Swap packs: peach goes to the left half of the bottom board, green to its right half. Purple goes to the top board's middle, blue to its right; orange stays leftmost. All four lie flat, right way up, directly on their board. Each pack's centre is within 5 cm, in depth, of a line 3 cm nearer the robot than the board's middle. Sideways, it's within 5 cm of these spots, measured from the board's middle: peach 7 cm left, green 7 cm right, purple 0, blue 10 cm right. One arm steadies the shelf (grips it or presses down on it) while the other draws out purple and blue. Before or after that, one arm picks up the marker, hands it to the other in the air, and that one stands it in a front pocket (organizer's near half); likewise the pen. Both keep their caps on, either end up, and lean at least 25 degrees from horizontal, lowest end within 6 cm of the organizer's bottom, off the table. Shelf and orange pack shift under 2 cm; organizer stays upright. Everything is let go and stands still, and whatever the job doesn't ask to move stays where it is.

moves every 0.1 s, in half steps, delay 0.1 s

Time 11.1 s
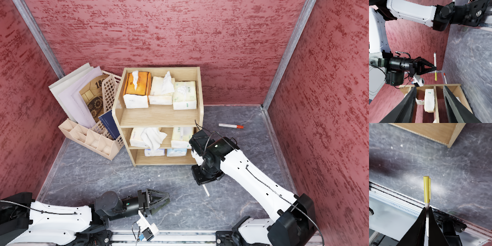C550 R511686330483598506593514535008 L482679312597501523499600500050

R437468500509522511500
R429466497509518511500
R436468498509516511500
R455468506509516511500
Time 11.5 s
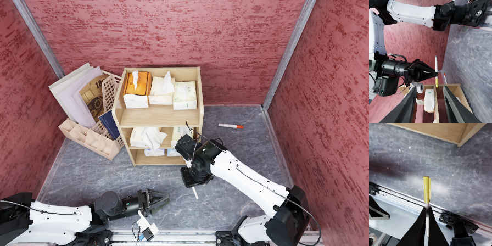C550 R502686328482598506594516530008 L482679312597501523499600500050

R464470506508514510500
R466468507508512510500
R467468505508510510500
R470468506508510510500
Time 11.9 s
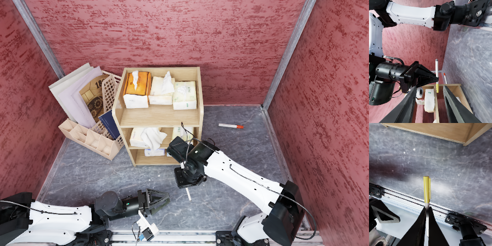C550 R496686327481598506595516526008 L482679312597501523499600500050

R474470504510508509500
R474468506510508509500
R474470506508508510500
R475468508508508510500
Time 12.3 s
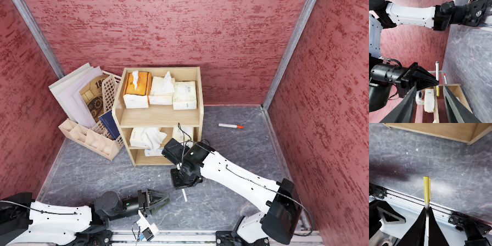C550 R493685326481598507595517525008 L482679312597501523499600499050

R482470508508506510500
R486470508510504509500
R490470508510504509500
R490470508510504509500
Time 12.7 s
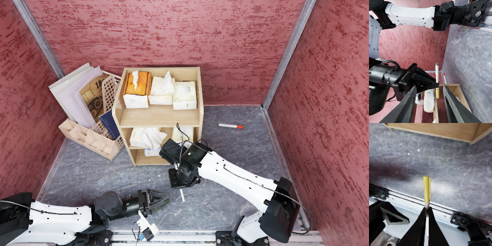C550 R492685326481598507596517523008 L482679312597501523499600499050

R492470508508504510500
R492470508508504508500
R494472507508502508500
R496476506507502506500
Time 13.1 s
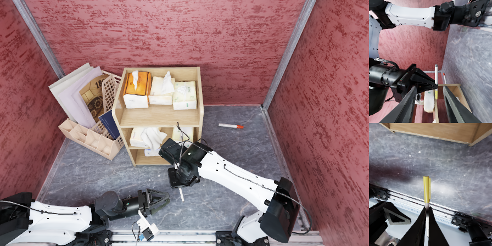C550 R491684327480598509596518523008 L482679312597501523499600499050

R501486502
R502492499
hold
hold
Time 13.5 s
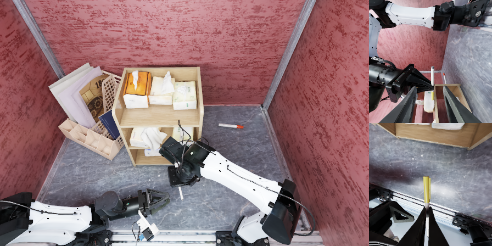C550 R490682327478597511596520522008 L482679312597501523499600499050

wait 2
L516502507
L532504510
L545506516
L545502516
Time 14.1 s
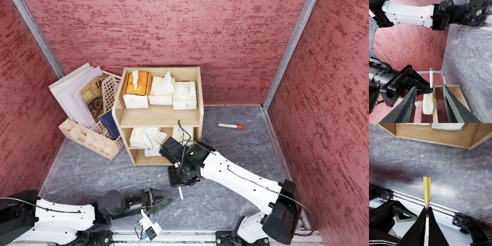C550 R490682327478597511596520522008 L485681313597503523497600498050

L538494514
L525490509502500495500
L520494507502500495500
L518498508
